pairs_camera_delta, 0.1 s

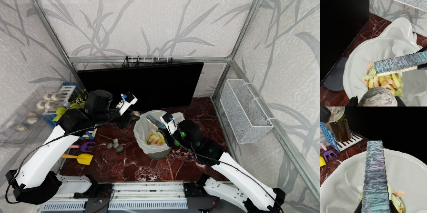R 9 107 640, -68 -22 70, 68 -56 48, 23. L -118 42 614, 68 2 73, 57 60 -55, 40. Camera 894, 0 -65 -76

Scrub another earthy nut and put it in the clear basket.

R: position x=+0 y=+0 z=+0 grip=-23 | L: position x=+60 y=-25 z=-24 rotation rx=+4.3 ry=+3.3 rz=-6.0 grip=-40
